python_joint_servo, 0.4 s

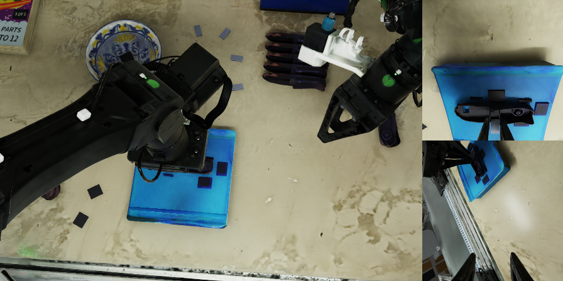R joints 15 105 83 -82 -38 -35, 254 -129 139, -34 56 -76, 59 -50 -64, 39. L joints -42 100 68 -55 2 -35, 233 86 56, 0 -7 -100, -13 -99 7, 9. Camera 3 2 860, 31 4 -95, 1 -100 -4
right.servo_j([0.269, 1.824, 1.451, -1.426, -0.667, -0.617])
right.gripper.move(0.039)
left.servo_j([-0.730, 1.746, 1.184, -0.951, 0.039, -0.605])
left.gripper.move(0.009)

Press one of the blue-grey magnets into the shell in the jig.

right.gripper.move(0.038)
left.servo_j([-0.718, 1.754, 1.192, -0.953, 0.039, -0.601])
left.gripper.move(0.000)
